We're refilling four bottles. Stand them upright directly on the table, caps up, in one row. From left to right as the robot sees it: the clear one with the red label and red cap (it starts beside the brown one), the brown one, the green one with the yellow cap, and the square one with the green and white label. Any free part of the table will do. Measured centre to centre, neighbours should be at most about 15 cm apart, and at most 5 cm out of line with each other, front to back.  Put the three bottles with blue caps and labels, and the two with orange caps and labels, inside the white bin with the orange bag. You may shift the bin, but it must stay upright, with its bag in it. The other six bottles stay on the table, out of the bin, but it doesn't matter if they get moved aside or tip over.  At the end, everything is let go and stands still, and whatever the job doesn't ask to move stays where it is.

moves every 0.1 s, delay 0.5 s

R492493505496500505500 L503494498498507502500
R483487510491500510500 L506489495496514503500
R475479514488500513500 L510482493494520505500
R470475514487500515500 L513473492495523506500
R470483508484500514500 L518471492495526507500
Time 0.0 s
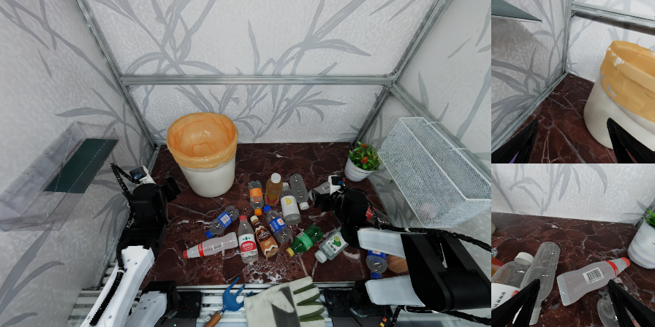C550 R583676360488538592599496514091 L423639347465529589589481541091

R470492504482500513500 L520476491494528507500
R470495503481500512500 L521480489494528507500
R469496504482500511500 L522480488494529507500
R468498505481500511500 L523480487495530506500
R467499503481500510500 L523479487496530506500
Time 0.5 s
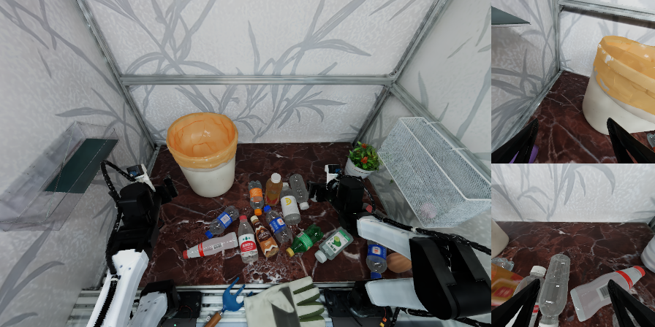C550 R575668366482543589598508516091 L423636345478533592595486528091

R466498502482500509500 L524482486497530505489
R466496501483500509500 L524483485497531505489
R466495501483500509500 L524482484499531504494
R466495501483501508500 L524480484500531503500
R466495500484501508500 L521485487501524501500
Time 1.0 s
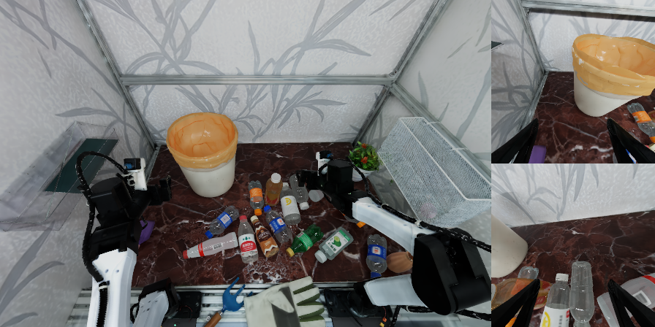C550 R563661370475554581596524514091 L427628342502539592600495500091

R465495498484501507500 L518490490501516500500
R466496497484501507500 L514495492501510499500
R465496497484501506500 L509495494501506499500
R465496496484501506500 L506493496502504500500
R465497494484501505500 L504492498502503500500
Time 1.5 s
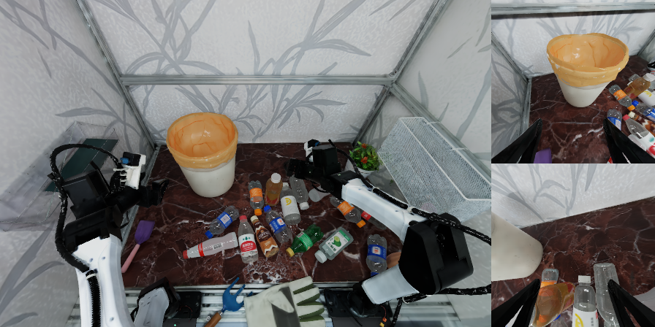C550 R549656374468562571593536510091 L431621339528543586595499469081

R465498493484501505500 L502492498
R465499491484501504500 L501494499
R465501490484502504500 L500498500
R465502489484502503500
R465505486484502502500
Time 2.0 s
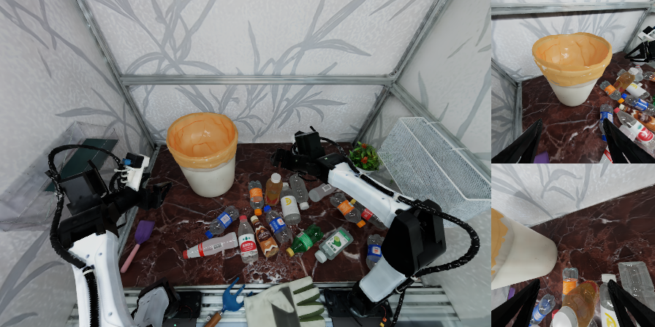C550 R535651376463568563589545504091 L435621337537543582591499459081

R466507484484503501500
R469513478482504500500
R472517474480505499500
R478522470479507497500
R482525467478508496500
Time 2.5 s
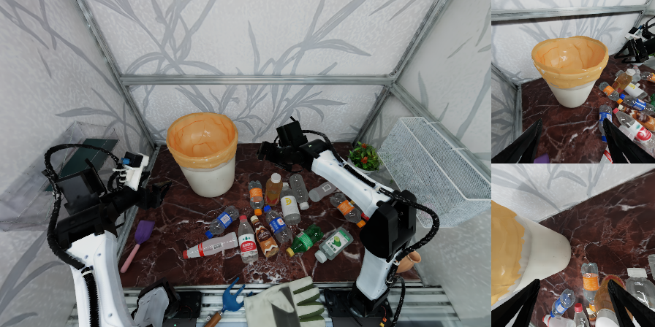C550 R519647376459574554586551497091 L435619336538541582591500458081

R485527464478509496500
R487527464478509495500
R486527465480510495500
R484526467481510495500
R483526467483510495500
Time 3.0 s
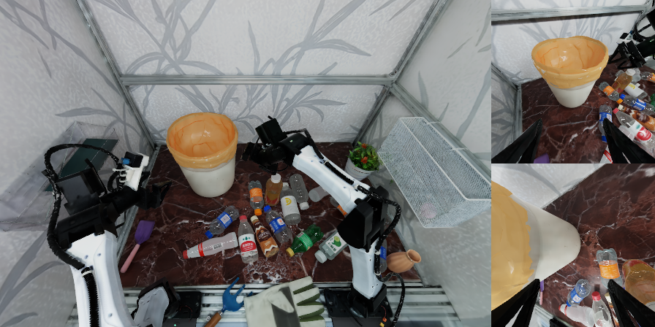C550 R506648370458581542585551485091 L435619336538541582591500458081

R483526468484510495500
R485525467485510495500
R486523467486510494500
R488523466486510494500
R489522466486510493500
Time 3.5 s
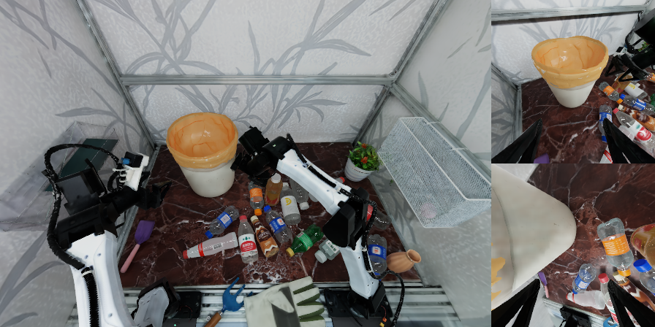C550 R497656359463589527583544467091 L435619336538541582591500458081

R492525465485511492500
R492526466485511492500
R498522474488509493500
R499522476488508494500
R500520479488508494500
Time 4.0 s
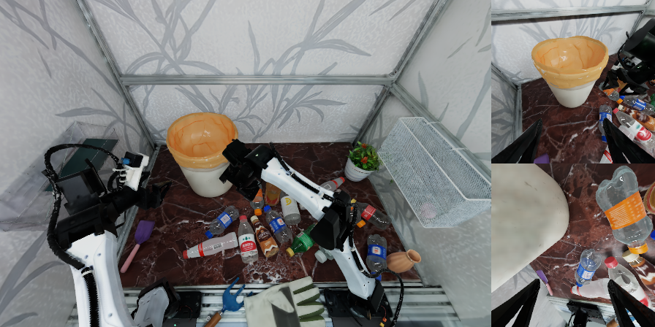C550 R489663347468593517581536453091 L435619336538541582591500458081

R500522479487508494500
R500521481489505494500
R502520482490504495500
R502516485492503495500
R502516487493502496500
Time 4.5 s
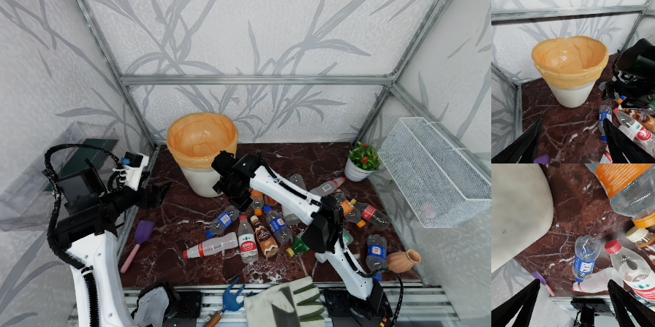C550 R484668339472596509576528442091 L435619336538541582591500458081

R502518488494502495500
R502519488494501495500
R502521488494501495500
R502523488494501495500
R503520489494501495500
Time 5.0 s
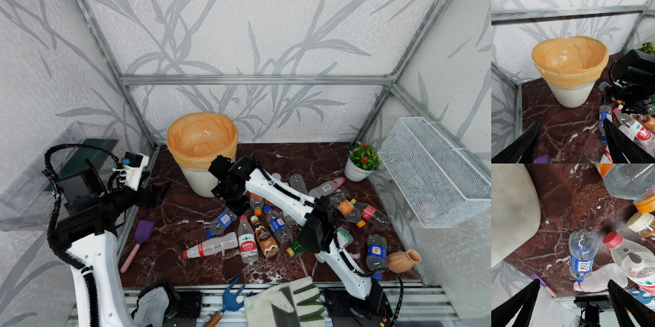C550 R482673336474596503573522435091 L435619336538542582591500458081

R503516490495501495500
R503513491496500496500
R503511491496500496500
R503511491496500496500
R504511491496500496500
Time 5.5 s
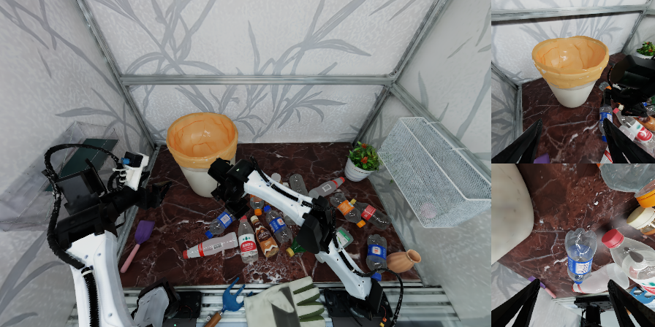C550 R481676335475597500572519433091 L435619336538541583591500458081

R503510492497500496500
R504507494498500497500
R504505496498500497500
R504503497
R502499499
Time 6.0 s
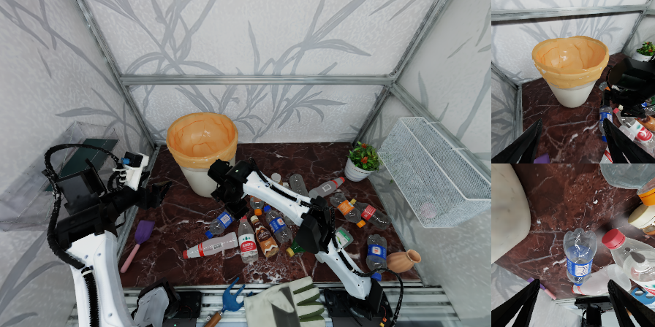C550 R481677334475597500572518433091 L435619336538541583591500458081

R500497500
R500496501
R499496502
R499496502
R499496502
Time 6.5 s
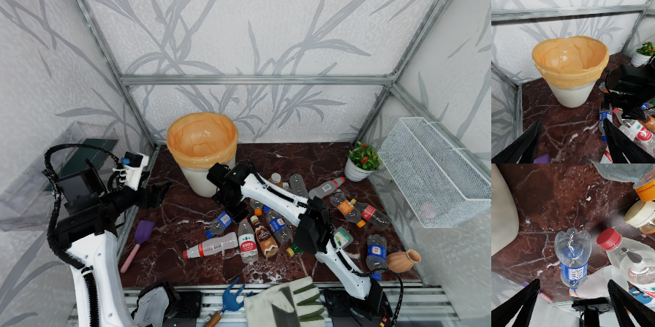C550 R482680332478598497572514432091 L435619336538541583591500458081

R499498501
hold
hold
R495512500 L504498500501500498500
R491525499500499501500 L508496501503501497500
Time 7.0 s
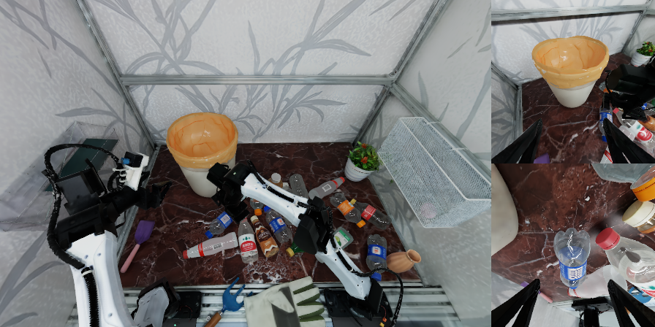C550 R482680332478598497572514432091 L435619336538541583591500458081

R487538498 L511495501504501496500
R484546496500498500500 L514493501505502495500
R483542497 L515490501506502495500
R484536498 L515489501506503495500
R488526499 L515488501507503495500
R491519501 L515488500507503494500
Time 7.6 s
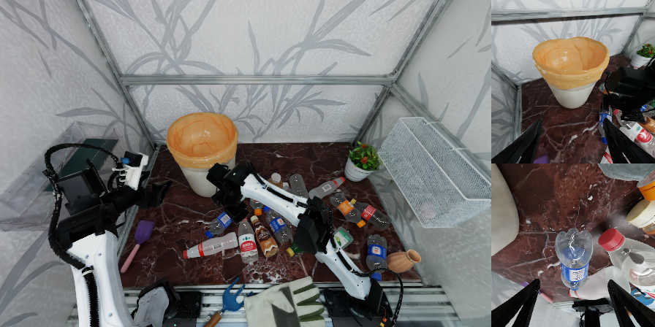C550 R481682332478598497572514432091 L436619337539540583591498459081

R494514501 L515488500507504494500
R497511500 L516487500507504494500
R499511499500500500460 L516487500507505494500
R499510498500499500460 L516487499506505494500
R501497498500499500460 L516487499506505495500
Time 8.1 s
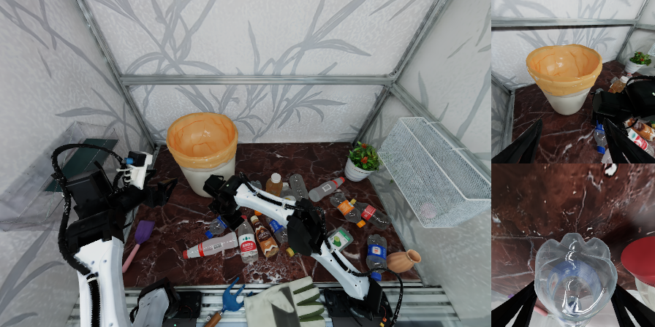C550 R477694331478598496574514434091 L440618338542534584590495457081

R502483498500499499460 L516487499507505495500
R502471500501499501460 L516488498507505495500
R501462503503498504460 L516488498507504494500
R503460504504498505490 L516487498507505494500
R505454505505497506490 L515486499507505495500
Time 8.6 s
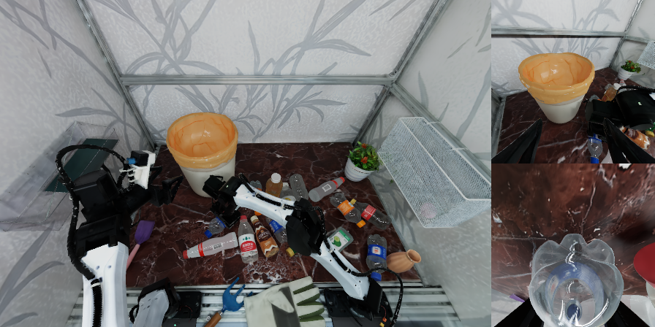C550 R476695331477597497573515434060 L445615339547526584588491453081

R506443508507498509490 L514486499507504495500
R507437509508498510490 L515486498507504495500
R509437511508499511490 L515487498507504495500
R509442511508499510490 L513487498507503495500
R511447510508498510490 L512487499507503495500
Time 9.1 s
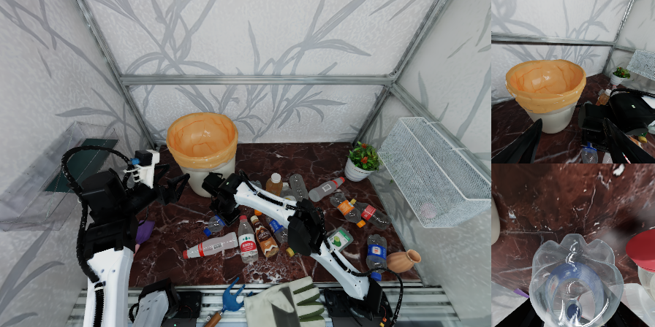C550 R476690331476597497574516434059 L451613339553518583585488448081

R511449509508498510490 L512487499507502495500
R511448509509498510490 L512486499507502495500
R509445511510499512490 L512486499507502495500
R508444511511499513490 L510486499508501495500
R509444511511499513490 L510487499508501495500
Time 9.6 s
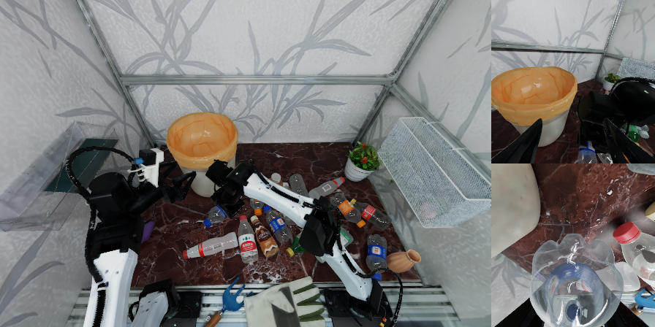C550 R478673334468595504572527436059 L457610339559510580580485442081

R509444512511499514490 L510487498508501494500
R509444512511499514490 L511486498508501494500
R509445511512499515490 L511485497508501494500
R509445511513499515490 L510485497508500494500
R509444510513499516490 L509486497508499494500
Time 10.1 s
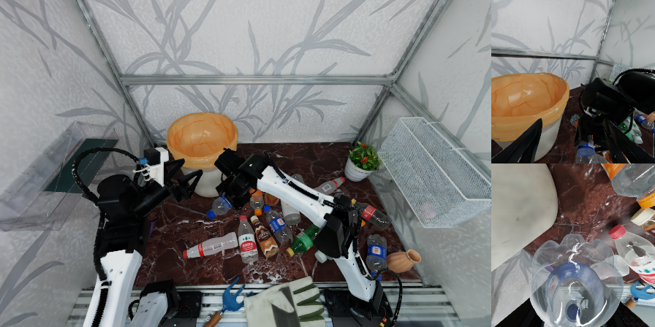C550 R483660337461592510569536437059 L462608339564502577576482437081

R508442512514499516490 L509488498508499493500
R508441512515500517490 L509487497508499493500
R508442512516500517490 L509487496509498493500
R508442512516500518490 L508486496509497492500
R507440514517500520490 L507487496509497492500
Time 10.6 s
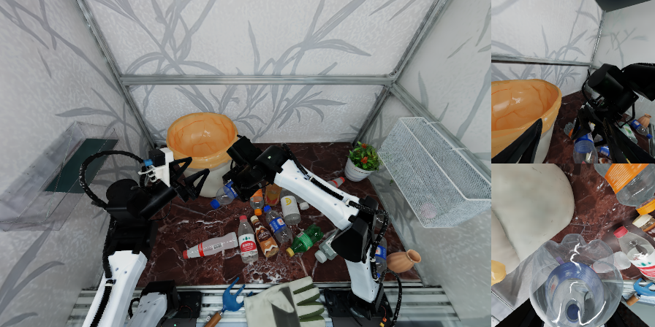C550 R487646340451585518563549440059 L468606338567493574572481433081

R506439516519500521490 L506489498509495492500
R505438517520500522490 L505491500509494492500
R501438520522499524490 L503496504508492494500
R497440523523499526490 L500499508507491496500
R496449518520499521490 L496498507506492497500
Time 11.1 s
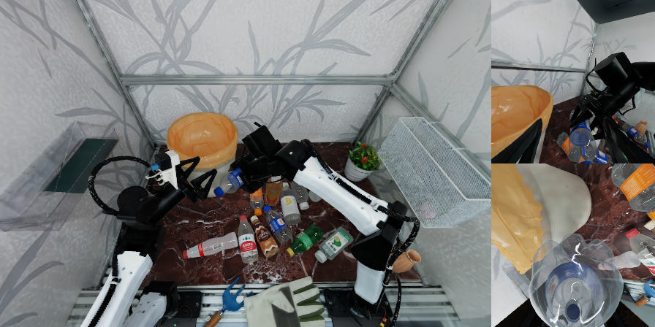C550 R491634343442577527555562444059 L473604337568484572569480430081

R492453518520498521490 L496498506505493498500
R490454517520498520490 L497497505505494499500
R491455516519498520490 L500499505504495500500
R494455513518499518490 L500500505503495500500
R497457509515499515490 L501501506503496501500
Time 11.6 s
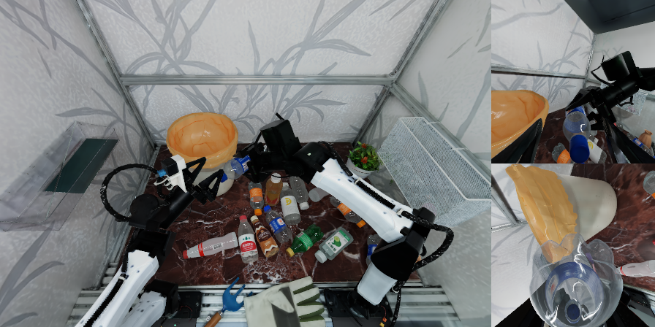C550 R493622350428558539539580453059 L477605337564474572569479431081

R500461505512499512490 L502500507502497501500
R501464502510499510490 L502500507502497501500
R502468501509500508490 L503498506502497500500
R503470500508500507490 L503494506504497500500
R503471500508500507490 L504493506504498500500
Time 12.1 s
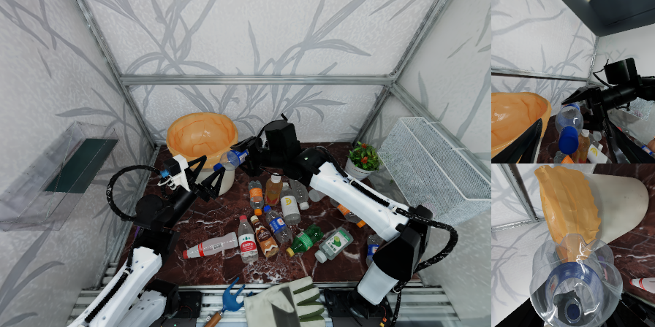C550 R490619356421542545527589464059 L478605339561471574572480433081

R503473499507500506490 L501491505504498500500
R503477499506500505490 L499489502505498500500
R502485499504500503490 L498486500505498500500
R500495500 L498486499505498500500
R499503501 L498487500505498500500
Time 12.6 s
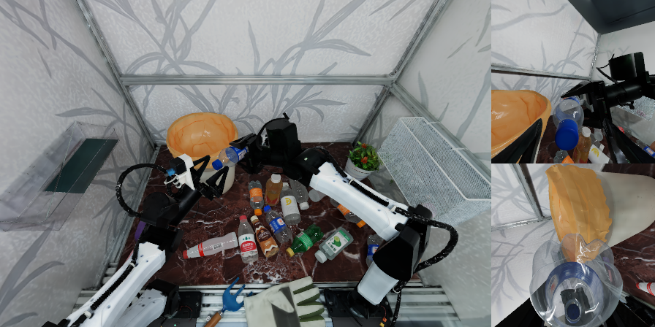C550 R489616357419537546524592467059 L480608342560473575572479434081

R499505501 L498487500505498500500
R499505500 L499489500504498500500
R499505500 L499493500
R500505500 L500498500
R499505500
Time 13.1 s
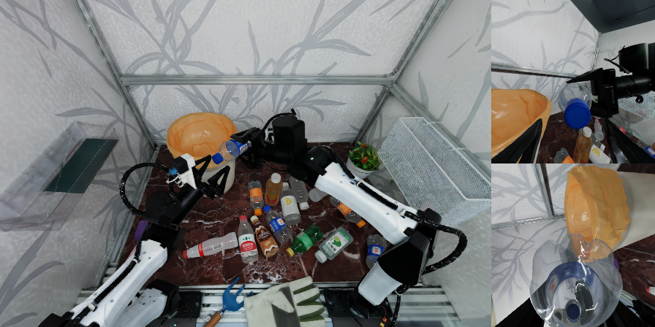C550 R490608357417529548518595473059 L480608343560473575572479434081

R499505500
R500505501
R500505501
R500505501 L503496501500500500468
R499505500 L505492502499500500468
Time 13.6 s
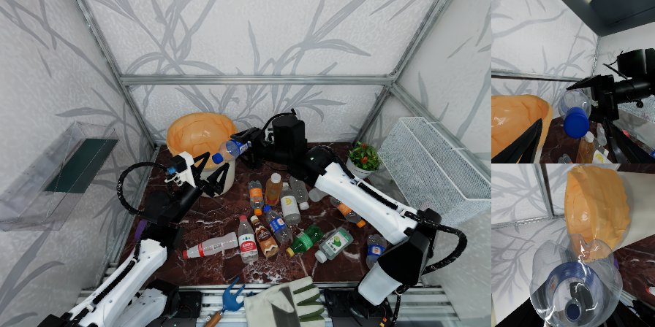C550 R490608357417529548518595474059 L480605343559470575574482435081

R500505501 L505492502499500500482
R500504501 L502498503
R500504501 L500506504497499501500
R499503501 L500509504497500501500
R499503501 L500508503497500501500
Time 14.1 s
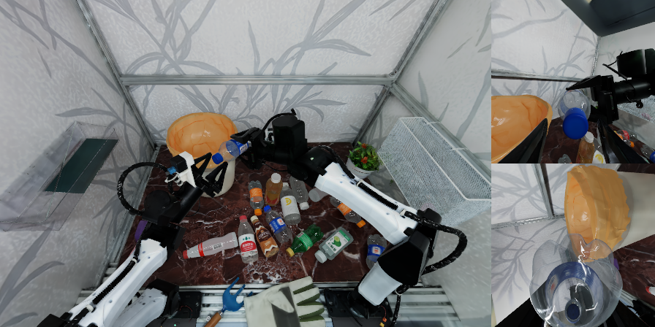C550 R490608357417529548518595473059 L481604343559469575574482435058

R499502501 L500508503497500501500
R500502501 L501506502
R500502501 L501505501
L500504501
L500503501
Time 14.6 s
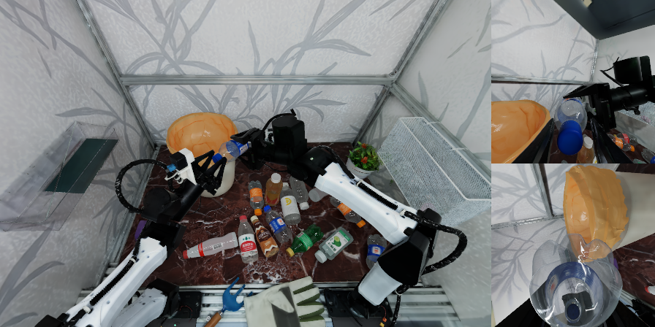C550 R490609357418530548519594473059 L481601342558467574574483435049

hold
hold
hold
hold
L500501499500500500460
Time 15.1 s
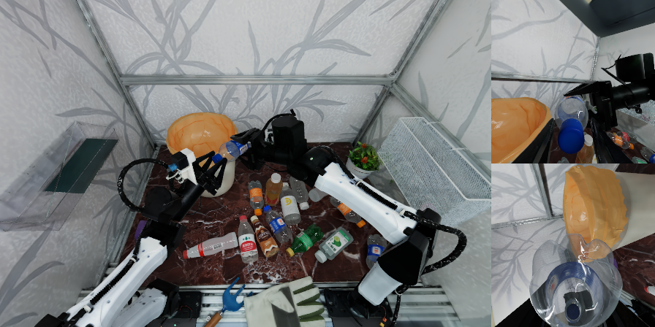C550 R490609357418530548519594473059 L481602343559470575574482435049

L500501499500500500460
L501501499500501500471
L500500499500500500472
L500500499500501500472
L501500499500501500472
R500499500500500501530
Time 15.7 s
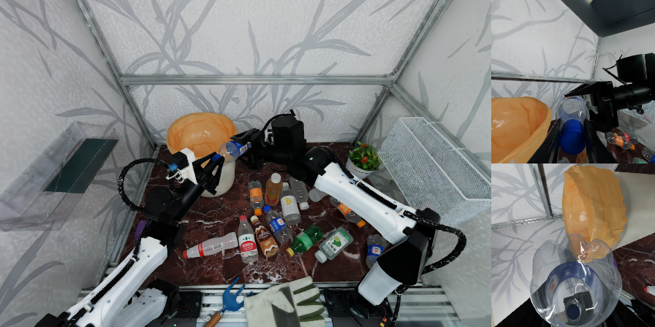C550 R490609357418531548519594473059 L481603344558470576574481436029

R500499500500500501530 L502500499
R500499500500500501525 L501500499
R500497500
R500496500
R500496500
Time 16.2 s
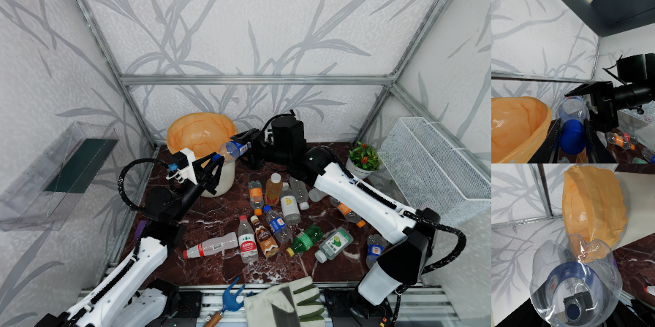C550 R490609357418531548519594473061 L481603344558470576574481436029

R512492493
R525489486
R536483478
R530474479502499502500
R526478476506496497483 L490494508501494502490
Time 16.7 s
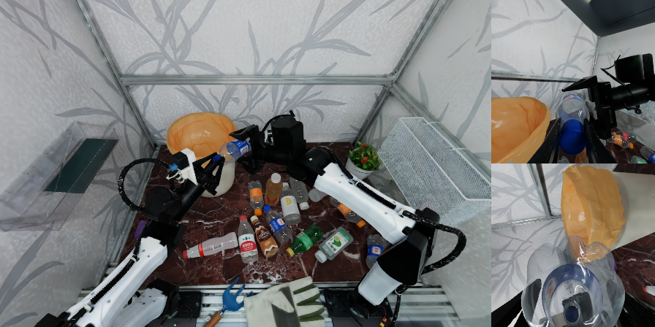C550 R490610357418531548519594472087 L482603343559470575574482435029

R522492475507493491483 L482489516501489504490
R523511475506491485491 L474485522499485506490
R523519474505490483500 L469479526499482508490
R523523475505490482500 L467485528496481510490
R521524474504490482500 L468496529492481513490
